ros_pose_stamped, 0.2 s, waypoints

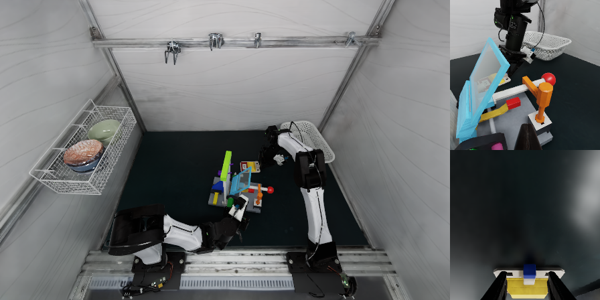R 466 -155 25, -1 33 -94, -100 -1 1, 37. L 182 -41 147, 80 -57 -18, -58 -81 0, 0. Camera -134 37 862, 65 1 -76, 0 -100 -1
right_pose: {position: {x: 0.4657, y: -0.1549, z: 0.0245}, orientation: {x: -0.701, y: 0.692, z: 0.123, w: 0.117}}
right_gripper: {position: 0.0371}
left_pose: {position: {x: 0.1822, y: -0.0415, z: 0.1468}, orientation: {x: 0.730, y: -0.234, z: 0.612, w: 0.195}}
left_gripper: {position: 0.0000}

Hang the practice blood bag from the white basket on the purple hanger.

right_pose: {position: {x: 0.4637, y: -0.1551, z: 0.0213}, orientation: {x: -0.701, y: 0.692, z: 0.127, w: 0.116}}
right_gripper: {position: 0.0376}
left_pose: {position: {x: 0.1823, y: -0.0413, z: 0.1466}, orientation: {x: 0.730, y: -0.235, z: 0.612, w: 0.195}}
